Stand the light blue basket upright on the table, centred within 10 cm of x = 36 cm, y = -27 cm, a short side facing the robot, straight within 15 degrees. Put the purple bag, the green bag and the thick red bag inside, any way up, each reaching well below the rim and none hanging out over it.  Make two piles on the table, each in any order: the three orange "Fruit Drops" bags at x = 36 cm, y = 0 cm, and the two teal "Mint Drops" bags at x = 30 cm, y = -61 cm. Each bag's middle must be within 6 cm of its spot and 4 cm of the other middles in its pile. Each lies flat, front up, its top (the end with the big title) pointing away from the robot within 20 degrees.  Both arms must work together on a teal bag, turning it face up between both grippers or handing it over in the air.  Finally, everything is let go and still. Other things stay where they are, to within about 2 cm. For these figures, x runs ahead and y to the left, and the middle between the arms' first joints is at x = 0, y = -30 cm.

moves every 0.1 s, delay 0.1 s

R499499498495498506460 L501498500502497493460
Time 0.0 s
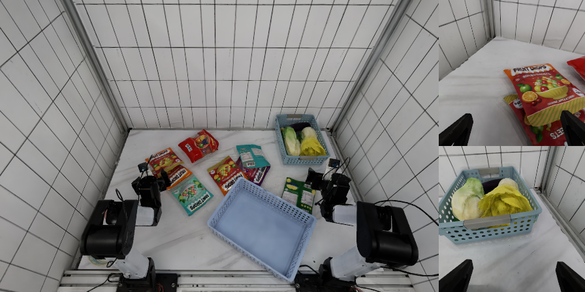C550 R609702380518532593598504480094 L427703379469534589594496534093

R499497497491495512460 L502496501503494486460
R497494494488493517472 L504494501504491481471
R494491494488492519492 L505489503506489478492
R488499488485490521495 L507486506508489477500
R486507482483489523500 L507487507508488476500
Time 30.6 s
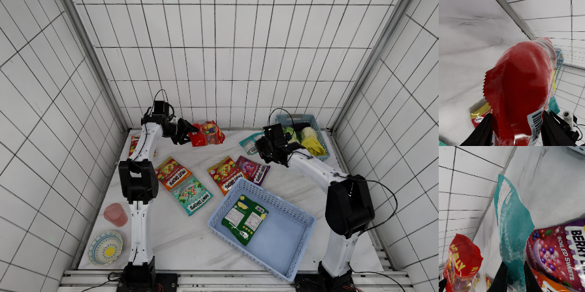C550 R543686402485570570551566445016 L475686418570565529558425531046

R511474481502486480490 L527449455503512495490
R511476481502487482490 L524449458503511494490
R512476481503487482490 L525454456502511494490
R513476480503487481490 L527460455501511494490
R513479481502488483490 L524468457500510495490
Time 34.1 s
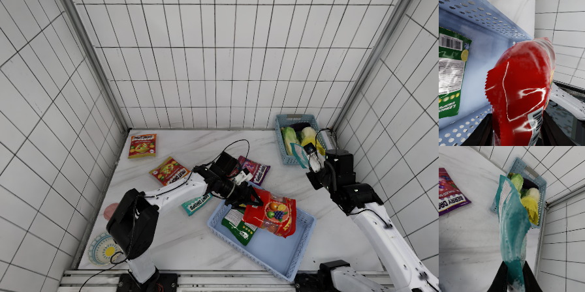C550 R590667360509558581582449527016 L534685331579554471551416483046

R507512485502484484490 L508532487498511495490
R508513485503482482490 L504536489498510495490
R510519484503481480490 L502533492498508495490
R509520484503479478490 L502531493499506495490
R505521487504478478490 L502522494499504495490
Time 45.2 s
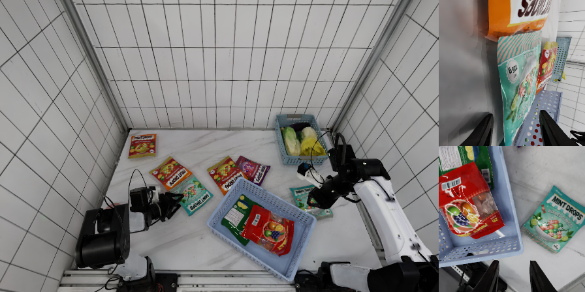C550 R581678333477596516575507566036 L461717355567550555537413533047

L503498511
L503498511
L504498511
L505498512
L504498511
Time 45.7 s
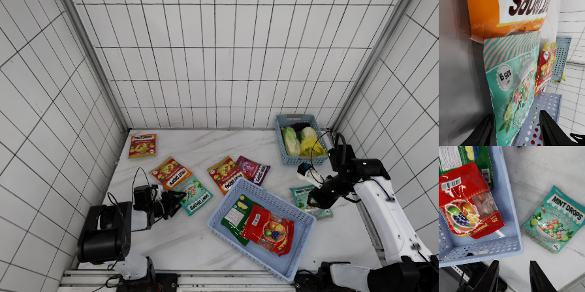C550 R581678333477596516575507566036 L463717357567550556537413533047

L502499509
L500498507
L499498506
L499499506
L499499505
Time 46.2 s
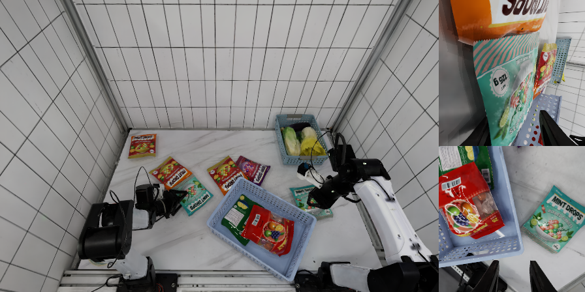C550 R581678333477596516575507566036 L463717358566550556537413533047

L499498505
L499499503
L499499503
L500498502
hold
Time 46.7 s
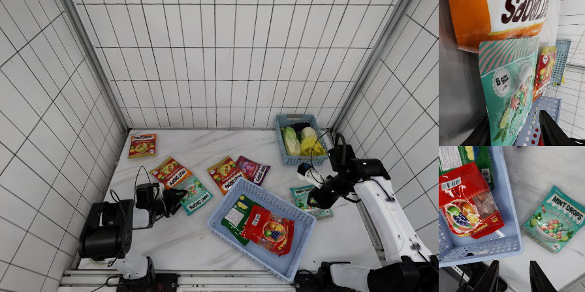C550 R581678333477596516575507566036 L463717360565550557537413534047

hold
hold
L501498500501501499460
L501498500501501499460
L501497500501501499473
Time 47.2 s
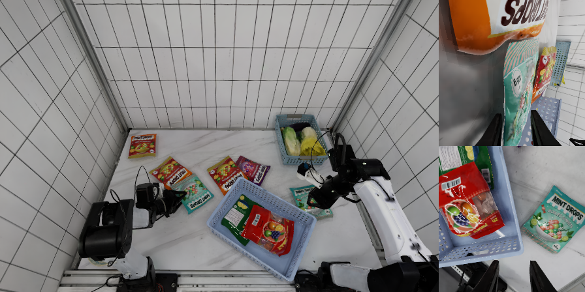C550 R581678333477596516575507566036 L463717360565550557537413534010

L500498499500500499490
L500485499500500499491
L500473499500501499491
L501457499
L501447500
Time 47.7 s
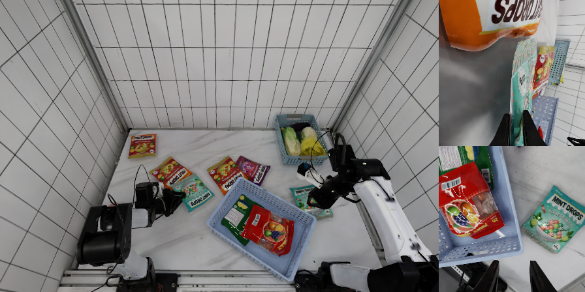C550 R581678333477596516575507566036 L463711360565550557537413533010

L502464498
L502485494497501499491
L502503491494501499491
L502505492495501499491
L501500495
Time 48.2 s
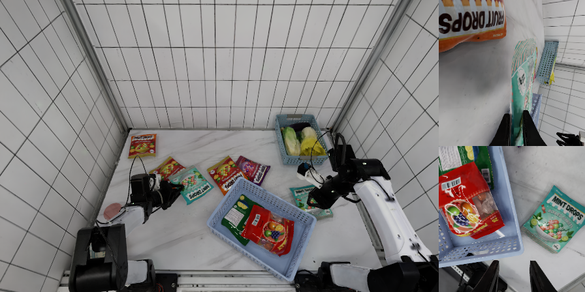C550 R581678333477596516575507566036 L463703360565550557537414534010

L501498497
L501497499
L501496500
L501495500
L501496500
L501496500
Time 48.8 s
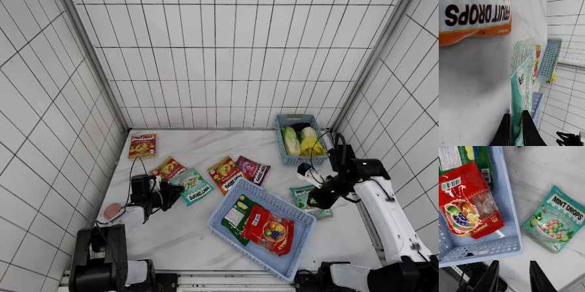C550 R581678333477596516575507566036 L463703360566550556537414534010

hold
hold
hold
hold
R498497501497503503524 L501492501505500507491
R497495502494506505524 L502485501509501514491
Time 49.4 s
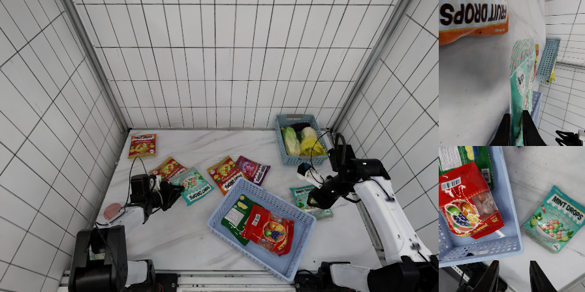C550 R581678333476596516575507566047 L463702360566550556537413533010

R494493504492509508513 L504479501513501521491
R491490506491511509500 L503478503514500525491
R487488506491512510500 L503481504513499526491
R484487507490512510500 L502484505512497527491
R481488509489513511500 L503485505512496528491
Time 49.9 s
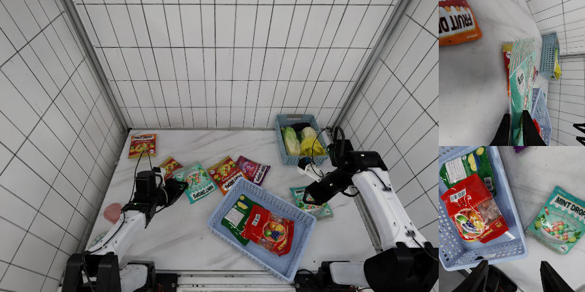C550 R578676336470595511581519555059 L469691358557553562559421514010

R479488510489513511500 L504484506513496529491
R476488511489513511500 L505482507514495529491
R474488512489512511500 L505480509515495529491
R472487514489513511500 L506480509516494528491
R471488514488513511500 L506478510517493528491
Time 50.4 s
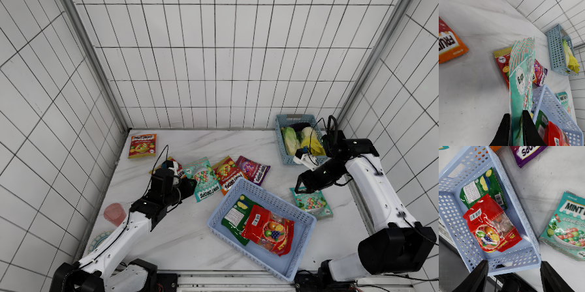C550 R571673343461592506585534540059 L478684357544558569581441498010

R470488515488513511500 L507478511517493528491
R470488516488513511500 L507478512518493528491
R470489517488513511500 L508480513518492528491
R469489517488513511500 L508483512518492529491
R469490517488513511500 L509483512518492528491
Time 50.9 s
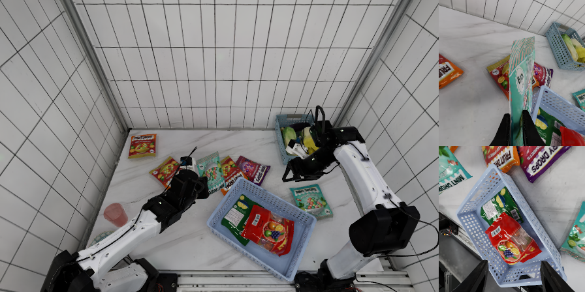C550 R561670351451587502585547523059 L489678357530554578594469485010

R468490517488513511500 L510481512519492528491
R469490517488513511500 L510480513520492527491
R469491518488512511500 L512479513521492526491
R470491518489512511500 L511480513522493526491
R470492518489512511500 L512481512522493525491
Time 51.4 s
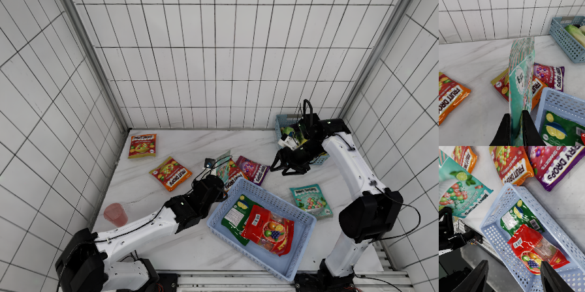C550 R549668358441581499581559501059 L499675357516545588597508478010

R472492517489513511500 L512483511522493525491
R472492517490513511500 L512483510522493524491
R474493516490512511500 L511485510522493524491
R475494516490512511500 L510487509522494523491
R478495515490512511500 L508491508522494523491
